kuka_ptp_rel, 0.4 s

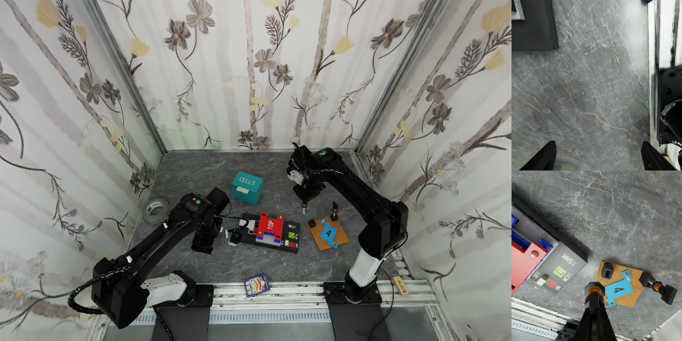R joints 28 102 100 -85 2 -4, 300 -151 200, 6 -1 -100, 53 -85 4, 7. L joints -32 70 61 -81 1 69, 153 211 159, -1 2 -100, -98 22 1, 80. Camera -130 52 908, 63 -1 -78, -2 -100 0

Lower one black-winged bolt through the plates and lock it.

R: PTP_REL {A1 6.77, A2 4.86, A3 10.43, A4 -2.14, A5 -2.38, A6 -8.15}
R: GRIP(0.0)
L: GRIP(79.6)
